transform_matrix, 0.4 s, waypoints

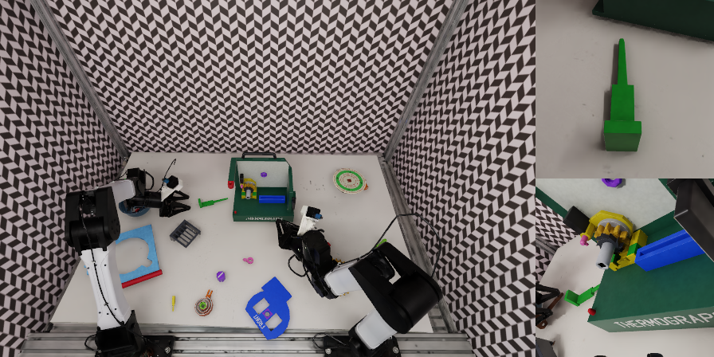R 331 -96 115, 84 49 -23, 22 -69 -69, 20. L 460 248 42, 24 -84 -49, -96 -29 4, 46. Camera -109 -52 870, 64 0 -77, 0 -100 0
right matrix: 0.502 0.217 0.837 0.331 -0.526 -0.692 0.494 -0.096 0.687 -0.688 -0.234 0.115; gripper: 0.020
left matrix: 0.175 -0.955 0.239 0.460 -0.455 -0.294 -0.841 0.248 0.873 0.039 -0.486 0.042; gripper: 0.046

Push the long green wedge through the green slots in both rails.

right matrix: 0.502 0.216 0.838 0.331 -0.526 -0.693 0.493 -0.096 0.687 -0.688 -0.234 0.115
left matrix: 0.181 -0.951 0.253 0.472 -0.461 -0.309 -0.832 0.216 0.869 0.034 -0.494 0.029; gripper: 0.047
